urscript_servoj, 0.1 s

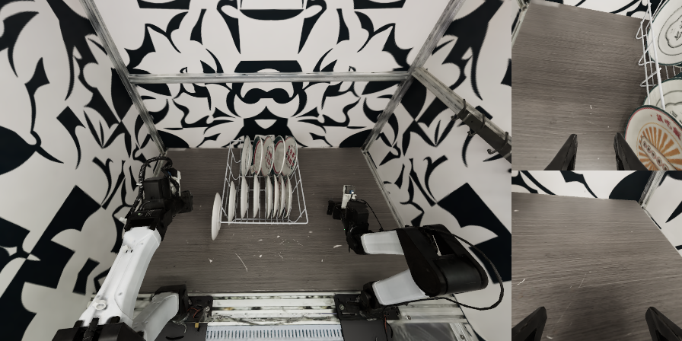R joints 6 91 19 45 17 0, 369 -317 66, 87 -21 -44, -16 -98 14, 90. L joints 6 63 48 -28 6 -4, 324 314 179, 71 -6 -70, 6 -99 14, 34. Camera -53 68 803, 63 -1 -78, -1 -100 1
servoj([0.1054, 1.5848, 0.3288, 0.7779, 0.3009, 0.0025]) # right
rq_move(0) # right
servoj([0.1126, 1.0927, 0.8361, -0.4948, 0.1099, -0.0684]) # left
rq_move(159) # left

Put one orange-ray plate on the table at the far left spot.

servoj([0.0900, 1.0825, 1.0147, -0.8640, 0.2053, -0.0195]) # left
rq_move(160) # left
